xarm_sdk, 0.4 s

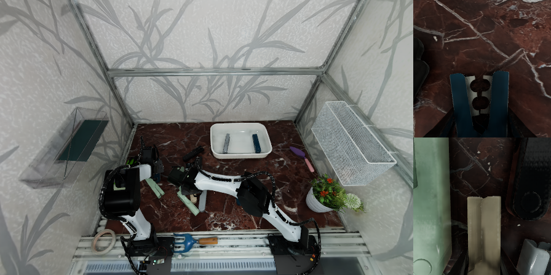R 258 137 18, 33 4 -94, 15 -99 1, 30. L 383 354 18, 54 16 -83, 28 -96 0, 54. Camera -121 61 882, 64 0 -77, -1 -100 -1
right.set_servo_cartesian([258.2, 137.0, 17.7, 179.5, -19.1, 8.9])
right.set_gripper_position(269)
left.set_servo_cartesian([383.4, 354.4, 18.0, -179.9, -34.1, 16.2])
left.set_gripper_position(487)

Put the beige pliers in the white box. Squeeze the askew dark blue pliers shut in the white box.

right.set_servo_cartesian([258.1, 137.9, 17.6, 179.5, -19.1, 8.8])
right.set_gripper_position(241)
left.set_servo_cartesian([383.2, 354.4, 17.8, -179.9, -34.0, 16.1])
left.set_gripper_position(394)
